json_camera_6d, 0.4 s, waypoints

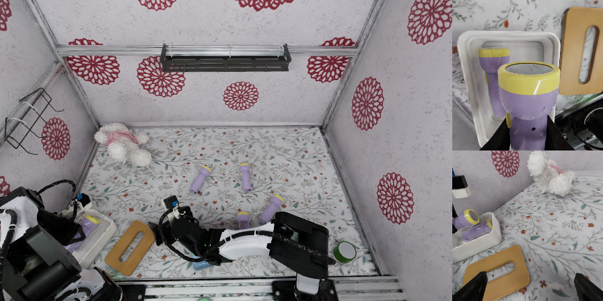R -204 221 794, -72 -24 66, 69 -36 63, 89. L -484 277 785, 19 56 81, 89 26 -38, 36. Camera 887, 1 -64 -77
{"right": {"position": [-0.204, 0.221, 0.794], "rotation": [-0.087, -0.904, -0.419, 0.694, -0.357, 0.626], "gripper": 0.089}, "left": {"position": [-0.484, 0.277, 0.785], "rotation": [0.427, -0.788, 0.444, 0.885, 0.263, -0.384], "gripper": 0.036}}

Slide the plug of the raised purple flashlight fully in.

{"right": {"position": [-0.205, 0.221, 0.793], "rotation": [-0.084, -0.904, -0.420, 0.693, -0.356, 0.627], "gripper": 0.090}, "left": {"position": [-0.478, 0.321, 0.830], "rotation": [0.406, -0.792, 0.455, 0.896, 0.248, -0.368], "gripper": 0.018}}
